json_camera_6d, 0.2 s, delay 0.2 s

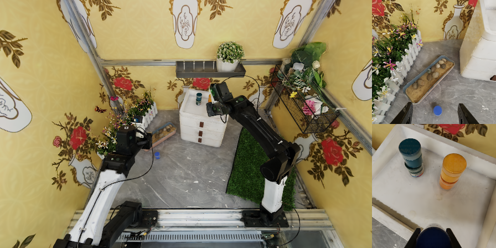R 139 -81 813, -14 -7 99, 97 -19 12, 32. L -193 46 743, 13 -35 93, 99 10 -10, 52. Camera 875, -1 -65 -76
{"right": {"position": [0.139, -0.081, 0.813], "rotation": [-0.181, -0.979, -0.092, 0.974, -0.191, 0.120], "gripper": 0.032}, "left": {"position": [-0.193, 0.046, 0.743], "rotation": [0.058, -0.931, -0.359, 0.990, 0.101, -0.102], "gripper": 0.052}}

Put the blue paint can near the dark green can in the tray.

{"right": {"position": [0.158, -0.081, 0.856], "rotation": [-0.156, -0.984, -0.085, 0.978, -0.166, 0.123], "gripper": 0.000}, "left": {"position": [-0.193, 0.046, 0.743], "rotation": [0.058, -0.932, -0.357, 0.990, 0.101, -0.102], "gripper": 0.052}}
